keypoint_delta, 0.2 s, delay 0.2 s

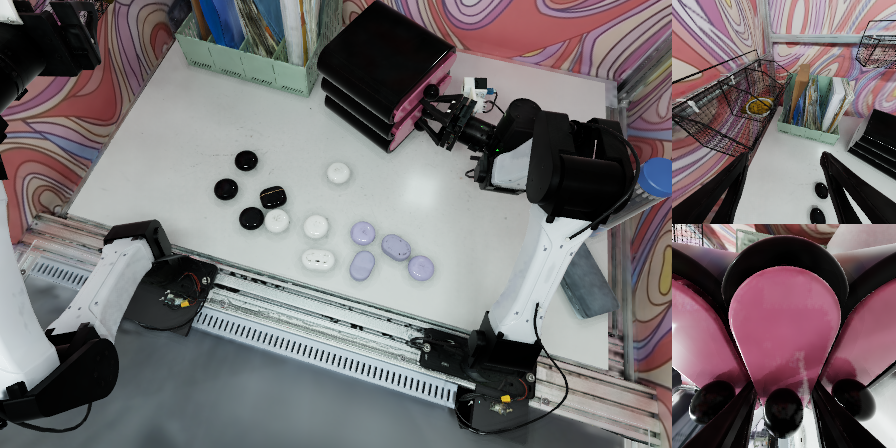R 183 593 506, -85 0 52, 8 99 12, 50. L -334 303 404, 1 26 97, 100 0 -2, 71. Camera 696, 0 92 39, 100 0 0

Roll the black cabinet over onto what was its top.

R504511501502513502492491486 L501504497509504498501505501
